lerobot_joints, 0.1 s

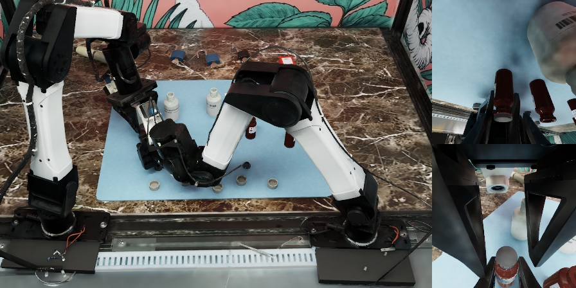R joints 73 127 55 54 37 10, 238 157 44, 79 56 -27, 58 -81 2, 25. L joints -18 102 71 -68 20 -63, 244 159 74, -27 -27 -92, 71 -70 0, 39. Camera -576 -33 862, 69 2 -72, 3 -100 0
{"right_j1.pos": 72.9, "right_j2.pos": 127.5, "right_j3.pos": 54.9, "right_j4.pos": 53.7, "right_j5.pos": 36.6, "right_j6.pos": 10.3, "right_grip.pos": 27, "left_j1.pos": -18.0, "left_j2.pos": 102.1, "left_j3.pos": 71.1, "left_j4.pos": -68.5, "left_j5.pos": 20.2, "left_j6.pos": -62.9, "left_grip.pos": 43}

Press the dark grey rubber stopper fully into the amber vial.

{"right_j1.pos": 72.9, "right_j2.pos": 127.5, "right_j3.pos": 54.9, "right_j4.pos": 53.7, "right_j5.pos": 36.6, "right_j6.pos": 10.1, "right_grip.pos": 0, "left_j1.pos": -17.7, "left_j2.pos": 103.4, "left_j3.pos": 70.3, "left_j4.pos": -67.3, "left_j5.pos": 20.4, "left_j6.pos": -62.9, "left_grip.pos": 44}
